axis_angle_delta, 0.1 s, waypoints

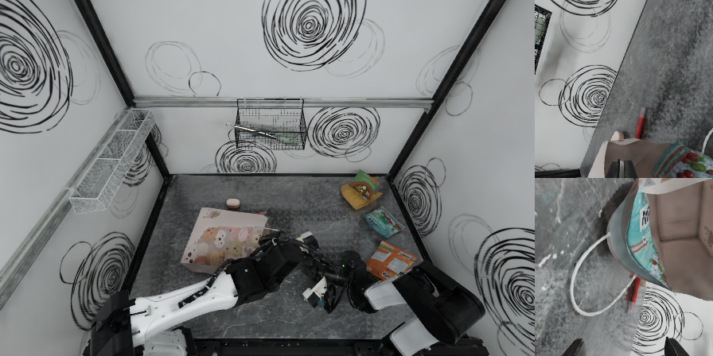R 250 -63 77, 40 85 -34, 15 31 94, 53. L 275 21 253, 88 -21 -42, -47 -39 -79, 4. Camera -75 64 892, 67 0 -74, 0 -100 1

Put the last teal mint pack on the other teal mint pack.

right position: -1.8 1.1 1.1; rotation: 0.26 -0.52 0.82 12.4; gripper: 5.2
left position: -0.2 -0.2 0.0; rotation: -0.81 0.09 -0.58 2.2; gripper: 0.0
